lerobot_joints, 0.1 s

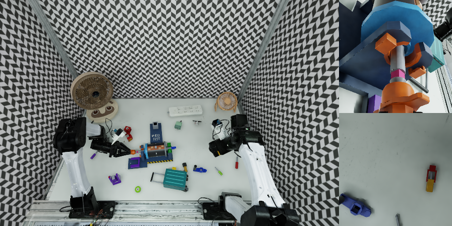R joints -6 64 59 -62 -13 -28, 250 -288 184, 38 18 -91, 43 -90 0, 92. L joints 7 128 65 -75 71 94, 269 176 67, -14 -97 -21, -71 -5 71, 19. Camera -114 -60 871, 64 1 -77, 1 -100 -1
{"right_j1.pos": -5.9, "right_j2.pos": 64.0, "right_j3.pos": 59.1, "right_j4.pos": -62.4, "right_j5.pos": -13.4, "right_j6.pos": -28.0, "right_grip.pos": 99, "left_j1.pos": 6.6, "left_j2.pos": 128.5, "left_j3.pos": 65.4, "left_j4.pos": -75.3, "left_j5.pos": 71.0, "left_j6.pos": 94.1, "left_grip.pos": 20}

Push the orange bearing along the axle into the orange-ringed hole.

{"right_j1.pos": -5.9, "right_j2.pos": 64.0, "right_j3.pos": 59.1, "right_j4.pos": -62.4, "right_j5.pos": -13.4, "right_j6.pos": -28.0, "right_grip.pos": 100, "left_j1.pos": 5.9, "left_j2.pos": 128.4, "left_j3.pos": 65.8, "left_j4.pos": -74.8, "left_j5.pos": 70.6, "left_j6.pos": 93.3, "left_grip.pos": 7}
